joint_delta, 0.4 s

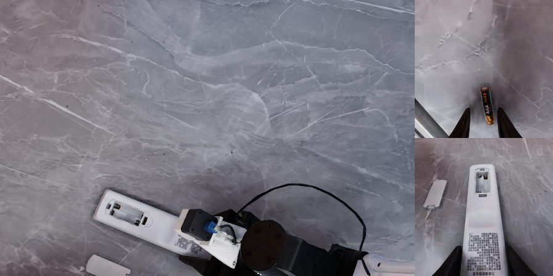R joints 48 101 24 41 -2 2, 247 -18 16, 51 63 -59, 76 -65 -4, 48. L joints -56 86 41 -52 -11 -116, 131 163 18, 10 20 -97, 85 -52 -2, 33. Camera 150 -3 768, 30 -10 -95, -32 -95 0

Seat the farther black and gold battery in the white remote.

R500500500500500500456 L502504499517500498501
